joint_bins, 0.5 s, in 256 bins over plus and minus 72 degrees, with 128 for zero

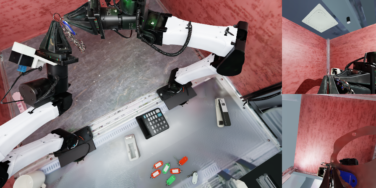R joints 44 64 60 13 -25 87, 224 7 435, 37 92 12, 16 7 -98, 2. L joints -50 69 32 81 -2 0, 215 49 436, 48 -55 69, -76 -65 1, 2. Camera -142 -30 714, 27 -12 -95, -47 -88 -2

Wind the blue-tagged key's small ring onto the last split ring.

128 128 128 127 129 128 0 129 127 128 128 130 128 0
